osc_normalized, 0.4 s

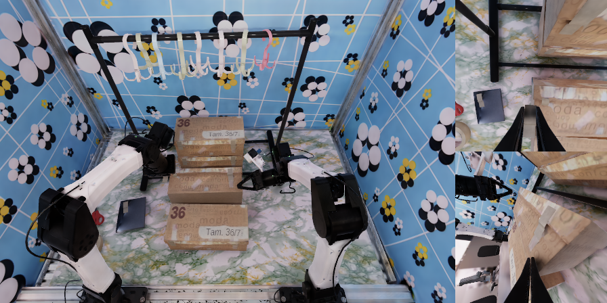R 336 -93 137, -5 92 -40, 47 -33 -82, 0. L 379 180 166, 34 1 -94, 7 -100 2, 17. Camera -118 -51 879, 64 1 -77, 0 -100 -1

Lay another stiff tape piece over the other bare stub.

[0.000, 0.000, 0.000, 0.000, 0.000, 0.000, 1.00, 0.021, -0.082, -0.046, 0.014, 0.006, -0.045, 0.73]
